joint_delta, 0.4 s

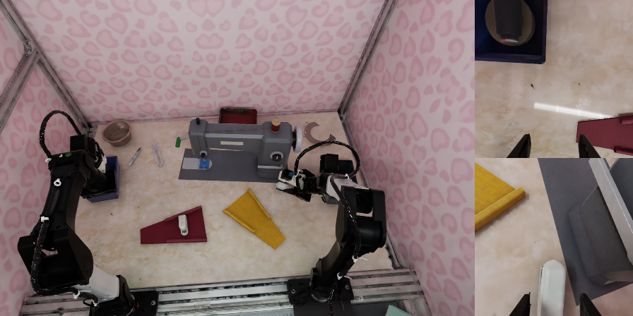R joints -11 99 49 -17 -43 -77, 356 -259 52, 41 61 -68, 91 -34 24, 41. L joints 9 91 80 -68 0 -1, 319 352 165, 18 3 -98, 18 -98 0, 40. Camera -137 -36 998, 55 -4 -83, -7 -100 0

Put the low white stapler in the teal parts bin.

R517535487557519535501 L500500500500500500499
